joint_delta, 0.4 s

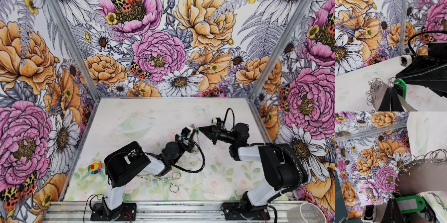R joints 7 95 31 64 -63 103, 332 -114 193, 35 94 0, -19 7 -98, 1. L joints -54 110 43 72 -14 1, 323 -75 183, 77 -64 8, -64 -77 0, 2. Camera -138 58 886, 65 0 -76, 0 -100 0

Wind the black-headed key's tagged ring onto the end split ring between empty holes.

R500503498505495502499 L500508491543505505498
